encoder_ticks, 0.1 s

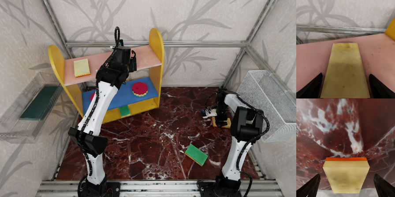R joints -11 124 96 -61 10 -94, 401 -414 33, -2 -17 -99, 99 -13 0, 93. L joints -21 111 134 -47 -27 -11, 512 188 426, 92 12 -37, 13 -99 -1, 86. Camera -116 60 879, 64 0 -77, 0 -100 0
1922,3461,3136,1358,2163,982,93,1807,3306,3573,1509,1743,1927,86

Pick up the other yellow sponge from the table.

1923,3471,3110,1393,2160,983,94,1807,3306,3573,1509,1742,1927,86
